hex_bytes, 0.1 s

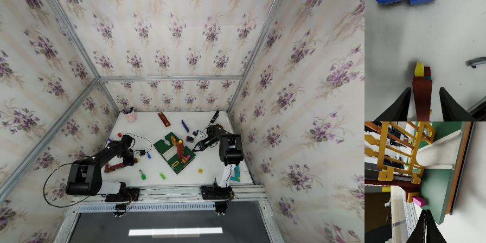R 86 785 388, -79 54 -27, 34 77 55, 0. L -373 849 332, -1 100 0, 37 0 -93, 47. Camera 883, 0 76 65, 100 0 0

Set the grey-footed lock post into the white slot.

7FE802807800800800FFF8017FD8258008008006D9
